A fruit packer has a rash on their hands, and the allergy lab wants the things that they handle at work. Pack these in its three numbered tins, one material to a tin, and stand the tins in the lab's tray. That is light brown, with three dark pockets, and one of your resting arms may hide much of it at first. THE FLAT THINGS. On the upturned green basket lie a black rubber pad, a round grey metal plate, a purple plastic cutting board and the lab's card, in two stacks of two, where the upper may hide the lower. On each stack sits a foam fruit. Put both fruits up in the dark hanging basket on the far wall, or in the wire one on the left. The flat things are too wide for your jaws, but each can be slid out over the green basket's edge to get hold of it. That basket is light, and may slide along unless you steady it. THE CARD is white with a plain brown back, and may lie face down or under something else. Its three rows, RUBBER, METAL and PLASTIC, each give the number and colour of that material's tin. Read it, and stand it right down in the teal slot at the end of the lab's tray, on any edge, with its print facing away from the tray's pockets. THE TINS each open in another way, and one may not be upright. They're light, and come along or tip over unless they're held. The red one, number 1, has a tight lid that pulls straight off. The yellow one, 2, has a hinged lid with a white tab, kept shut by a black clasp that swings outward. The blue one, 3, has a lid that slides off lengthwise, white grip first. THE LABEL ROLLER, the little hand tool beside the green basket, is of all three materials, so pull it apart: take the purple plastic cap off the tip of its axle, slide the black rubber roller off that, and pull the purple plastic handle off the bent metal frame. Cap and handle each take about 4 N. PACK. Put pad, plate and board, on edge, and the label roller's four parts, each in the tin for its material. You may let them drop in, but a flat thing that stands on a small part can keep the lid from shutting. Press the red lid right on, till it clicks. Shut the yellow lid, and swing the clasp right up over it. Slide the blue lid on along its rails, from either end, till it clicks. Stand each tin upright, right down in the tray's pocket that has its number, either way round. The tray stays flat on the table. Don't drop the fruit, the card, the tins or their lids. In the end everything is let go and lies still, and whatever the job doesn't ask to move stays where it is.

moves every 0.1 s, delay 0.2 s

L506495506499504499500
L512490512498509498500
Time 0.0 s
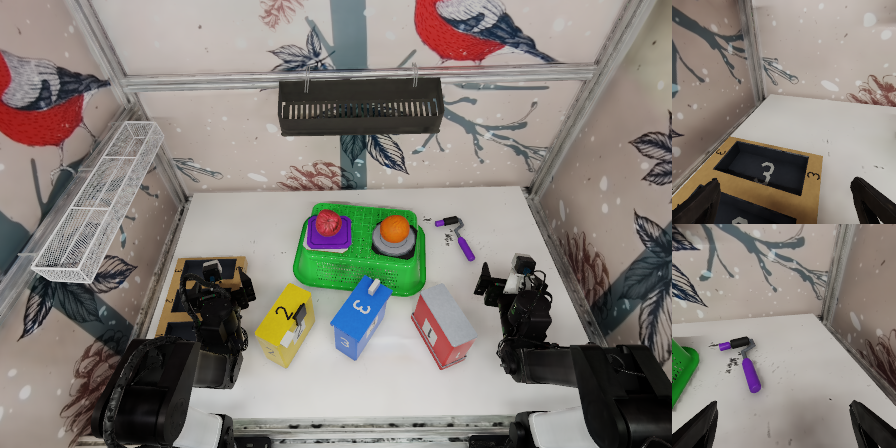C550 R596689369521517596598498479091 L424689368467513594594505532091

L529476526497521495500
L544463538497533492500
L560463543494542491500
L573474540489548492500
L587491531484547496500
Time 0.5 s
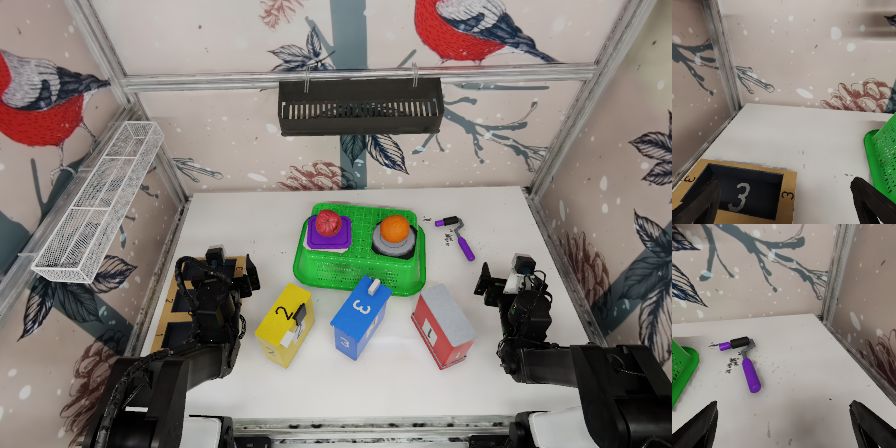C550 R596689369521517596598498479091 L433677378491513599600500509091

L593502524481544499500
L596512515477535504500
L594515510475527508500
L578517508475514512500
L561520509475504514500
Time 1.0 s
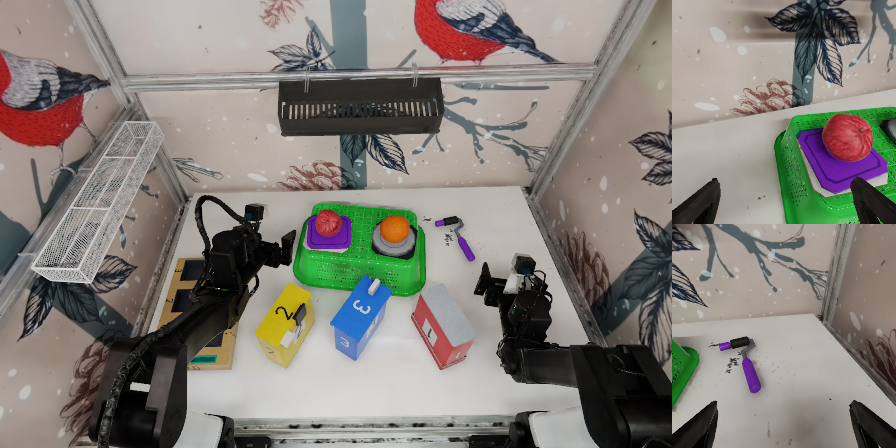C550 R596689369521517596598498479091 L468672390539531587592495461091

L534524509478496514500
L515525509482492513500
L500520505487492509500
L494512503492493506500
L494504501496496503500
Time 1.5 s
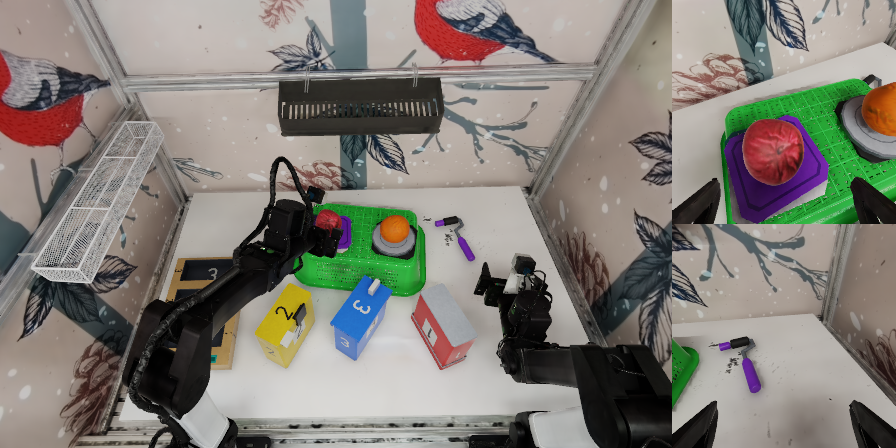C550 R596689369521517596598498479091 L488677393539553576589499455091

L497498503499497501500
L499495504
L500494505
L500495504
L500498503
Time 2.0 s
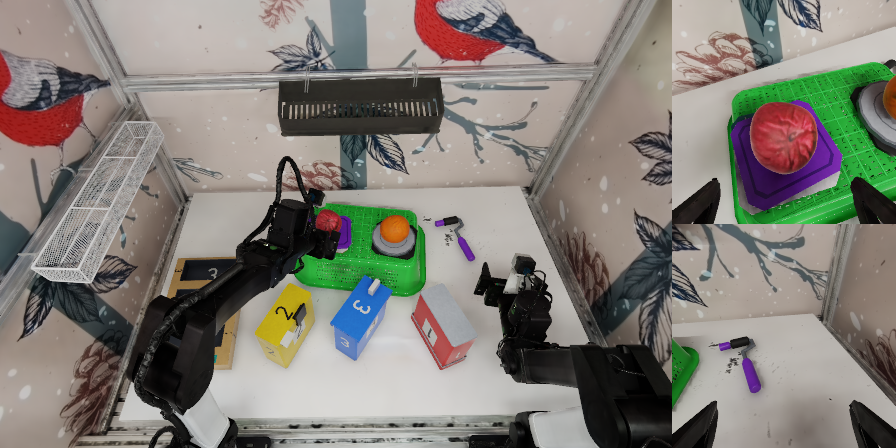C550 R596689369521517596598498479091 L485679393533558574591500459091

hold
hold
hold
hold
hold
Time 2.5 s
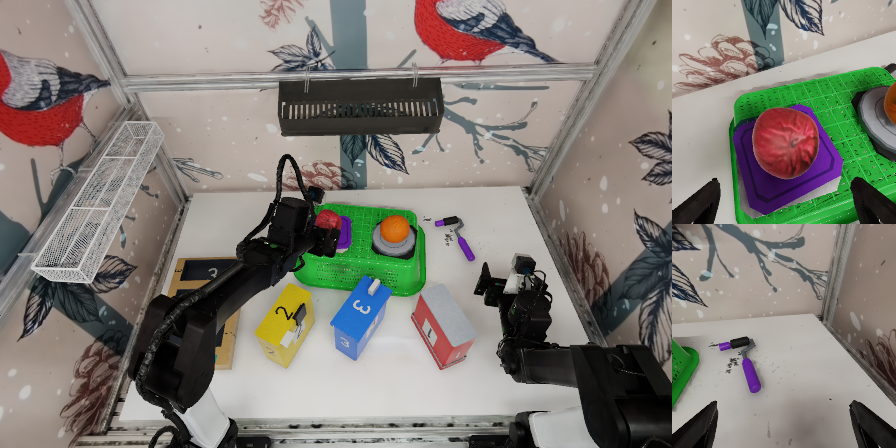C550 R596689369521517596598498479091 L485679394532558575592500460091

hold
L504504507
L507509514
L510515522
L511518526
L510514525
L509508522503500498500
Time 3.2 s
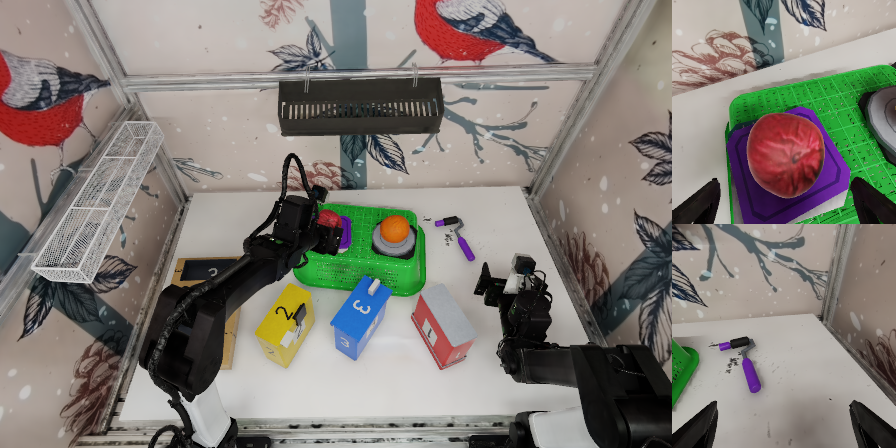C550 R596689369521517596598498479091 L488684399532560573592500460091

L507500514504500498500
L505495509504500498500
L503493505503500498465
L502494504503500498465
L501495503502500499481
